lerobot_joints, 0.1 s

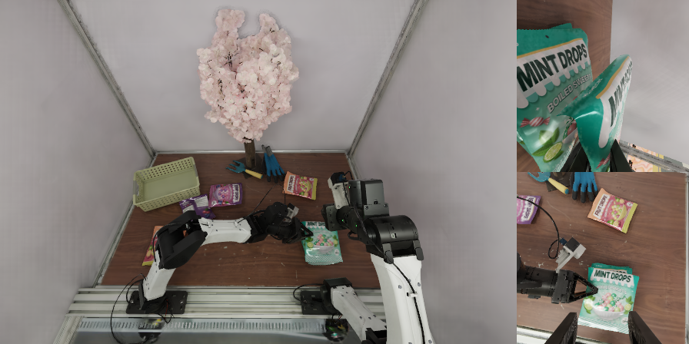R joints 6 52 84 -83 -2 -3, 191 -278 311, 62 11 -78, 16 -99 -1, 46. L joints -63 123 80 15 25 -77, 207 -245 105, -1 -90 -43, 1 -43 90, 16. Camera -125 -71 871, 65 2 -76, 1 -100 -2
{"right_j1.pos": 6.0, "right_j2.pos": 52.4, "right_j3.pos": 84.1, "right_j4.pos": -82.6, "right_j5.pos": -2.2, "right_j6.pos": -2.5, "right_grip.pos": 50, "left_j1.pos": -62.8, "left_j2.pos": 122.7, "left_j3.pos": 80.2, "left_j4.pos": 14.6, "left_j5.pos": 25.1, "left_j6.pos": -77.3, "left_grip.pos": 17}

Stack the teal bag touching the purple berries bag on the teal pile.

{"right_j1.pos": 6.0, "right_j2.pos": 52.4, "right_j3.pos": 84.1, "right_j4.pos": -82.6, "right_j5.pos": -2.2, "right_j6.pos": -2.5, "right_grip.pos": 50, "left_j1.pos": -63.6, "left_j2.pos": 123.7, "left_j3.pos": 78.0, "left_j4.pos": 18.8, "left_j5.pos": 20.7, "left_j6.pos": -79.8, "left_grip.pos": 0}
